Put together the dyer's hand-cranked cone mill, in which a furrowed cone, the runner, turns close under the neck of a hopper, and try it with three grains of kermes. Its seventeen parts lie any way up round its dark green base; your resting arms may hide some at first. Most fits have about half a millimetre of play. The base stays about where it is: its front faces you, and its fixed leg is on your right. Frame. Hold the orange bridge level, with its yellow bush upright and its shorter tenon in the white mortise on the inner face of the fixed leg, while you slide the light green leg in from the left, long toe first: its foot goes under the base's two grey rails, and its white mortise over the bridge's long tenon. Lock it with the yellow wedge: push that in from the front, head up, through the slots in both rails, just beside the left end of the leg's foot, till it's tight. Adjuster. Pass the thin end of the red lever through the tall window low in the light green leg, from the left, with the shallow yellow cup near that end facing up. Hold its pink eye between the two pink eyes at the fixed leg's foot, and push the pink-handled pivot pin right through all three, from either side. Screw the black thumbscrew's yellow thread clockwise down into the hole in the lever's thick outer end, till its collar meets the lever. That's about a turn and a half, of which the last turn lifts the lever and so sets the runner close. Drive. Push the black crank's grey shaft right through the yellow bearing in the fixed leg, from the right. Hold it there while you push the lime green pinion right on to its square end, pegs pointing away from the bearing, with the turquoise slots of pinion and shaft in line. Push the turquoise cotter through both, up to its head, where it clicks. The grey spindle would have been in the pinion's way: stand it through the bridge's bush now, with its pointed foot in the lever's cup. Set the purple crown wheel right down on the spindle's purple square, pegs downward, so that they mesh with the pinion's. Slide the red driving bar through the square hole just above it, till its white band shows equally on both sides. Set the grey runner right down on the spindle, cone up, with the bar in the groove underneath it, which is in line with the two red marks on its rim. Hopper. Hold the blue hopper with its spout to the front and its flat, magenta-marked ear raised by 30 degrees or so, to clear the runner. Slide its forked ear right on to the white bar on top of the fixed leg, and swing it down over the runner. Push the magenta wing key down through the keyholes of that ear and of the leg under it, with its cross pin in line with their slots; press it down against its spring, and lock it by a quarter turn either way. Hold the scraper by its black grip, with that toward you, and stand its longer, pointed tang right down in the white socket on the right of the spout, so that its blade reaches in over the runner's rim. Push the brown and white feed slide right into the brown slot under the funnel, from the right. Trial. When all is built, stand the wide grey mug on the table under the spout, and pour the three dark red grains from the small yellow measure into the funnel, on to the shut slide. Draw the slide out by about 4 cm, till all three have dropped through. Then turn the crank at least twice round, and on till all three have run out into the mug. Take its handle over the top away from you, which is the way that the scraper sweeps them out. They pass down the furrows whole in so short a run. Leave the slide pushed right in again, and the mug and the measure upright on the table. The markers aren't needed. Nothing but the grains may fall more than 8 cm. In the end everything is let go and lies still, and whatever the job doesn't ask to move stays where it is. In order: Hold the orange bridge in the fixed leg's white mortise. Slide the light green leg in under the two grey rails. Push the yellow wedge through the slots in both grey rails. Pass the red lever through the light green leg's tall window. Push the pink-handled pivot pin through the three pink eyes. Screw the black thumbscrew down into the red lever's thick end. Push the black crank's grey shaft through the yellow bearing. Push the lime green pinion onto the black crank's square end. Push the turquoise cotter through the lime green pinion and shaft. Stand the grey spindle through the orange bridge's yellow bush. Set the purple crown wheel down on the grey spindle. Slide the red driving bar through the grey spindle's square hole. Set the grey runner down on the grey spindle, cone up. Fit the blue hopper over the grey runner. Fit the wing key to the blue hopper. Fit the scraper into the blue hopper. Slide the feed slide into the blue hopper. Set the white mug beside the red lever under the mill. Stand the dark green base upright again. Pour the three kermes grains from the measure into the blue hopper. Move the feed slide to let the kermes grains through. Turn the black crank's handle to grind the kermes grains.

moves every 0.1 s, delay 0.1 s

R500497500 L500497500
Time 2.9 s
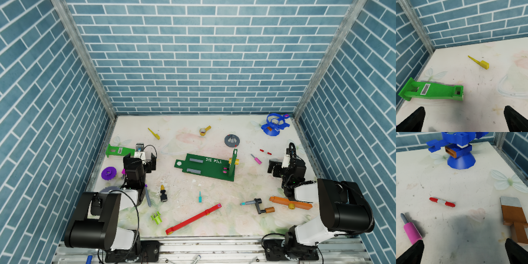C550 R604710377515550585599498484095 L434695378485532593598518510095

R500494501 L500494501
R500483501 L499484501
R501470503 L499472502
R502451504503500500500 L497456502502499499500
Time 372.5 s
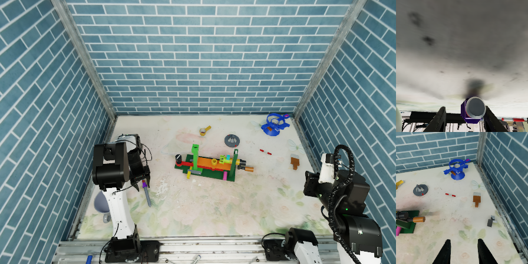C550 R600654332518552584598498481031 L437722346519586453592501539045

L503502510506500500500
L503501509505500500500
L503500509505500500500
L503500509505499500500
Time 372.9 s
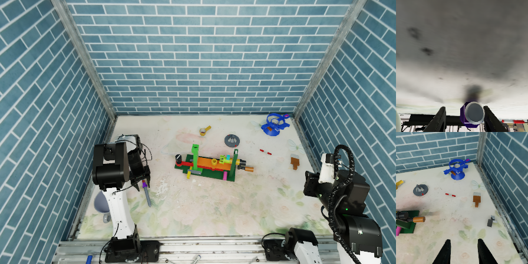C550 R600654332518552584598498481031 L437723347519587454592501539045

L502499508504499500500
L502498506504499500500
L502498504
L501498504
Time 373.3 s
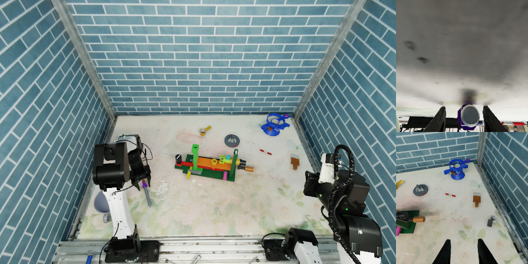C550 R600654332518552584598498481031 L437723348519587455592501539045

L501498503
L500498500
L500498499
hold
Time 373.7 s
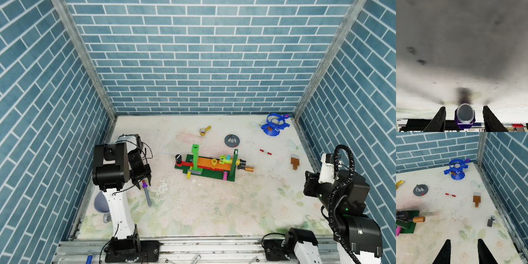C550 R600654332518552584598498481031 L438723349519589458592499540045

hold
hold
hold
hold
L500500499499500500464
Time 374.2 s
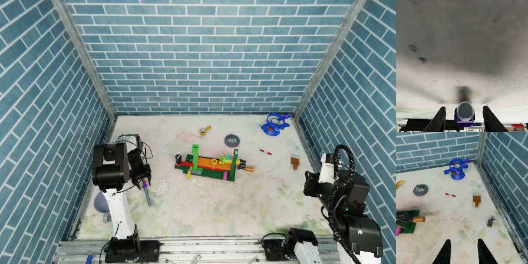C550 R600654332518552584598498481031 L438723349519589458592499540045

L500500499499500500464
L500500499499500500480
L500500499499500500488
L500500499499500500488
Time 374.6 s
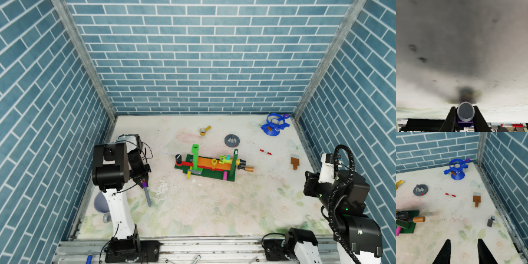C550 R600654332518552584598498481031 L438723349519589458592499540021

L500500499499500500488
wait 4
L500495500
L500490501
L500480502
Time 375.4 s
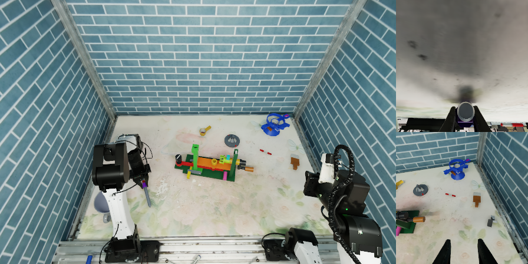C550 R600654332518552584598498481031 L438722349519588457592500540021

L500471503501501500490
L504463500504504502490
L508457498508507504490
L517455494515513507490
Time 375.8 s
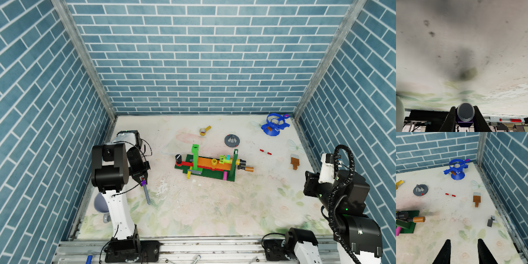C550 R600654332518552584598498481031 L438717350519589457592500540021

L522457492521518511490
L525461487528522513490
L526465490533523514490
L524468496539522512490
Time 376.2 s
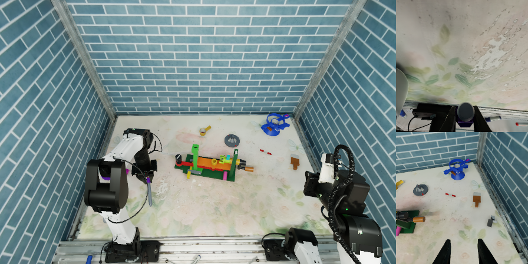C550 R600654332518552584598498481031 L448700343504597475598500519021

L524469502543521509490
L527468511545519506490
L532464521547518503490
L543455534548516498490
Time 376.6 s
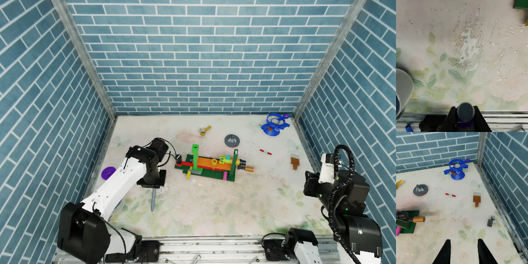C550 R600654332518552584598498481031 L457690335496599512600505492021

L551446543549514494490
L559440548547511490490
L563437550544508487490
L567441555539505485490
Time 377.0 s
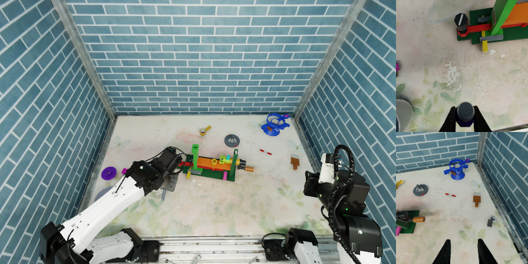C550 R600654332518552584598498481031 L472680339506588546596508473021

L570442561536503484490
L570451563531502484490
L568456561528502484490
L561459556526501484490
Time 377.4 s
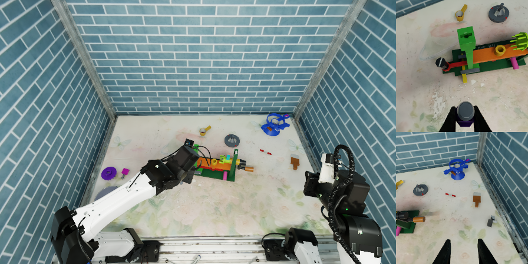C550 R600654332518552584598498481031 L490674350516576562594507467021

L557459551525501485490
L553459546524501485490
L552460543523501485490
L550462541522501485490
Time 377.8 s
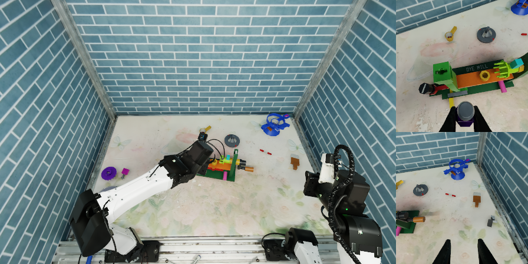C550 R600654332518552584598498481031 L504673359523569569593505465021

L548463539521501486490
L542467534520501486490
L537471530519500487490
L528474525517499488490
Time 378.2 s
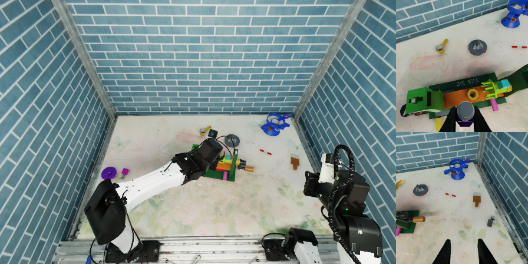C550 R600654332518552584598498481031 L514674366528563572593503462021

L522476522515499489490
L516476519514498490490
L513477517513498491490
L511478515512498492490
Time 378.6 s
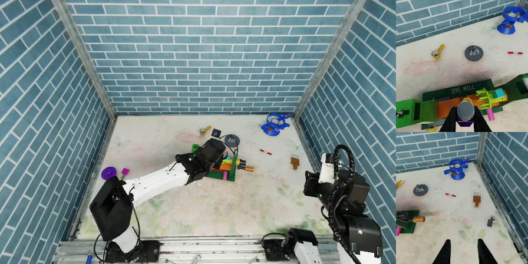C550 R600654332518552584598498481031 L518675368530560574593501462021

L510480514511498492490
L510481513511498493490
L510481513511498493490
L510480513511498493490
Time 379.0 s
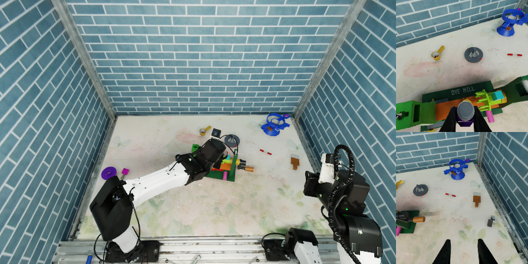C550 R600654332518552584598498481031 L518674368530559575593501463021

L509480512510499493490
L508481511509499493490
L508483509507500493490
L507486507506500494490
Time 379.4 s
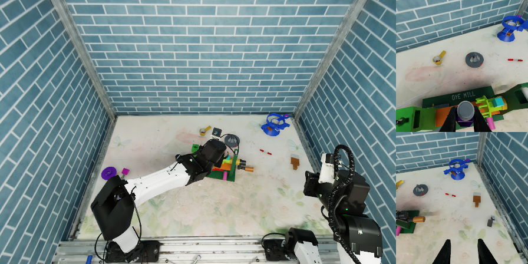C550 R600654332518552584598498481031 L519672370530554578593501464021

L505490505504500495490
L503493503502500497490
L502497501
hold
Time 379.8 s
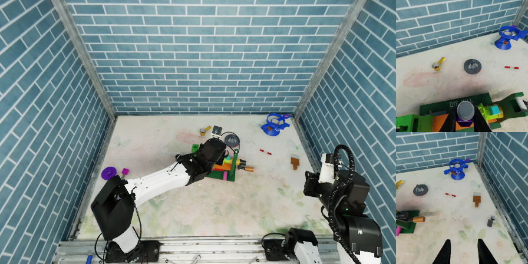C550 R600654332518552584598498481031 L521670371532550581593499464021

hold
hold
L500500500500500500508
L500502500
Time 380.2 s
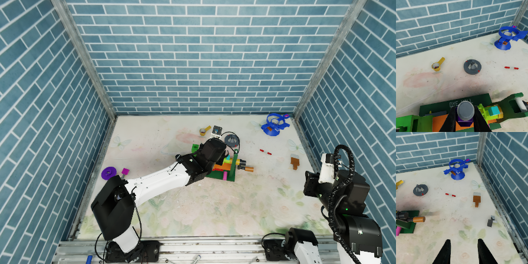C550 R600654332518552584598498481031 L521670372532550581593499464021

L500506500
L500509500
L500511499
L500512499
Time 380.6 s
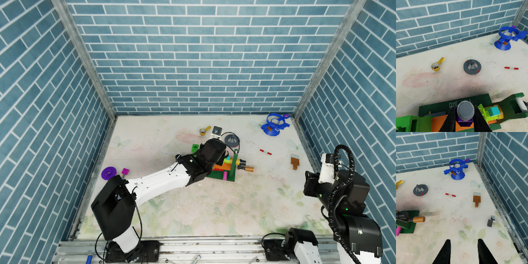C550 R600654332518552584598498481031 L521671372532549581593498464022

L500511500
L500509500
L500508500
L500506499
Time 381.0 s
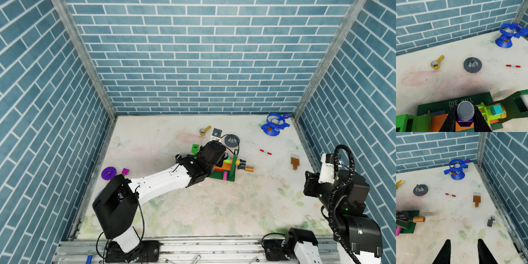C550 R600654332518552584598498481031 L521674372532550581593499464022

L500504499
L499503499
L499503499
L499503499
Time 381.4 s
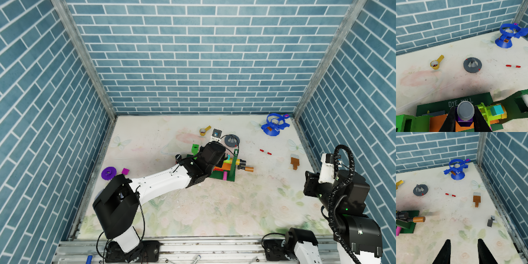C550 R600654332518552584598498481031 L521674372532549581593498464022

L499503499
hold
hold
hold
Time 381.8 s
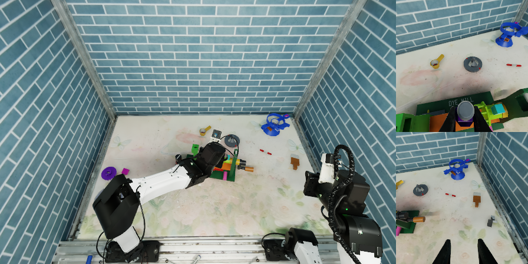C550 R600654332518552584598498481031 L521675371532550581593499464022

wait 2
L499501501500500499500
L497502502
L498505502
L499506501
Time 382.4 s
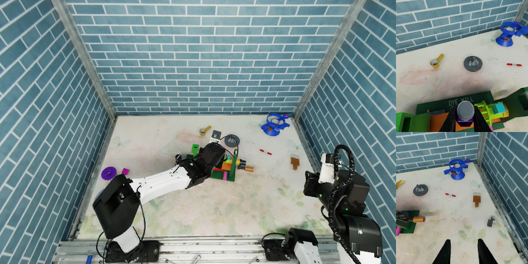C550 R600654332518552584598498481031 L520676371532550581593499464022

L501506500
L501508501
L501508501
L500510501
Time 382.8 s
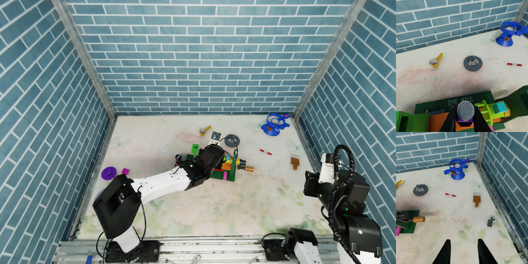C550 R600654332518552584598498481031 L520678371533549581593498464022

L500511501
L500510501
L500511501
L500511501
